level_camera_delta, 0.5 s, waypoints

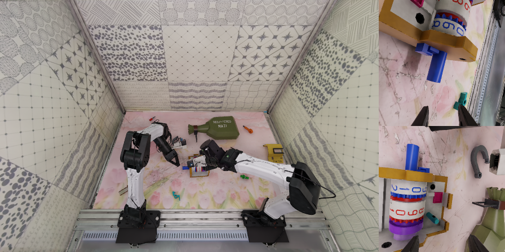R 70 753 391, -36 80 48, -18 -56 81, 51. L -70 811 388, 56 65 -52, 29 -73 -61, 32. Camera 882, 0 77 63, 100 0 0

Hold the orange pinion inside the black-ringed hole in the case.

R570513525476492462483 L484484503513466511501
